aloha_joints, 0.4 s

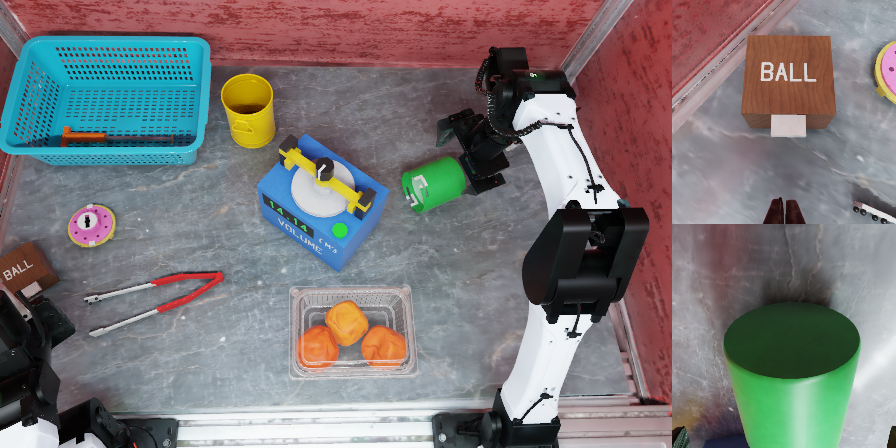R joints 1 125 113 -73 -13 67, 444 -261 107, 8 21 -97, -90 -41 -17, 90. L joints 26 32 19 -31 -7 -9, 187 422 92, 56 43 -70, 61 -79 0, 0. Camera 13 2 851, 39 -6 -92, -2 -100 6
[0.459, 0.557, 0.332, -0.548, -0.127, -0.159, 0.00, 0.015, 2.180, 1.973, -1.268, -0.230, 1.170, 1.00]

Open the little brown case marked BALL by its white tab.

[0.459, 0.557, 0.332, -0.547, -0.127, -0.159, 0.00, 0.017, 2.186, 1.979, -1.281, -0.230, 1.172, 1.00]
